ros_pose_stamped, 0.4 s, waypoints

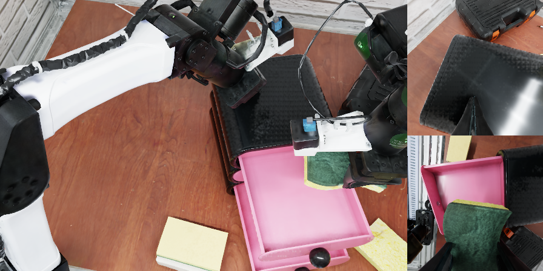R 215 -130 248, 2 21 -98, 98 21 7, 53. L 368 16 201, 37 -50 -79, -80 -60 0, 0. Camera -101 24 766, 53 9 -84, 18 -98 1
right_pose: {position: {x: 0.2145, y: -0.1297, z: 0.2484}, orientation: {x: -0.622, y: -0.776, z: -0.089, w: 0.058}}
right_gripper: {position: 0.0529}
left_pose: {position: {x: 0.3681, y: 0.0156, z: 0.2009}, orientation: {x: 0.844, y: -0.425, z: 0.293, w: 0.148}}
left_gripper: {position: 0.0000}

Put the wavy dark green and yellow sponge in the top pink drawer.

right_pose: {position: {x: 0.2121, y: -0.0772, z: 0.2089}, orientation: {x: -0.544, y: -0.835, z: -0.046, w: 0.068}}
right_gripper: {position: 0.0141}
left_pose: {position: {x: 0.3647, y: 0.0180, z: 0.1896}, orientation: {x: 0.852, y: -0.425, z: 0.272, w: 0.142}}
